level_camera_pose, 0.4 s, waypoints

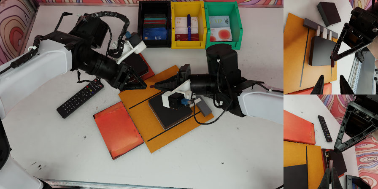R 20 568 289, -94 32 15, -14 -73 67, 6. L -33 552 288, 78 61 -12, 41 -66 -63, 25. Camera 696, -5 91 42, 100 5 0
R505642322406532515486427567006 L492638322578561488541434437025

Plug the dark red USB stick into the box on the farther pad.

R505642323406531515486427567000 L492638322578561488541434437024
